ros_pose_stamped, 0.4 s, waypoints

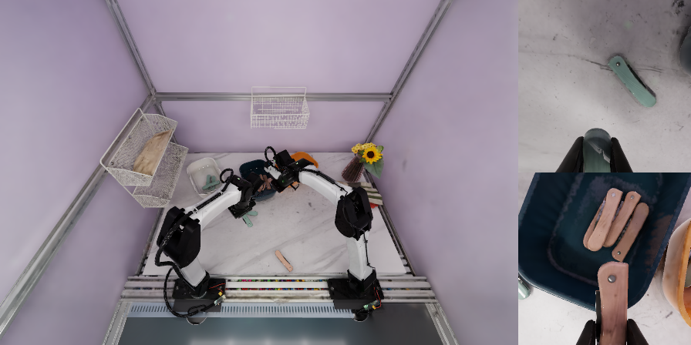R 418 -13 114, 31 28 -91, 69 -73 2, 22. L 279 151 113, 15 12 -98, 62 -78 1, 22. Camera -120 68 885, 63 0 -78, 0 -100 0
right_pose: {position: {x: 0.4184, y: -0.0132, z: 0.1141}, orientation: {x: -0.907, y: -0.363, z: -0.200, w: 0.072}}
right_gripper: {position: 0.0224}
left_pose: {position: {x: 0.2793, y: 0.1513, z: 0.1125}, orientation: {x: -0.939, y: -0.329, z: -0.092, w: 0.030}}
left_gripper: {position: 0.0216}

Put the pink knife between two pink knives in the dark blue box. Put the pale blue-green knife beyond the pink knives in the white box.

right_pose: {position: {x: 0.4867, y: 0.0575, z: 0.0925}, orientation: {x: -0.942, y: -0.191, z: -0.272, w: 0.056}}
right_gripper: {position: 0.0000}
left_pose: {position: {x: 0.3826, y: 0.2306, z: 0.1100}, orientation: {x: -0.961, y: -0.244, z: -0.124, w: 0.034}}
left_gripper: {position: 0.0000}
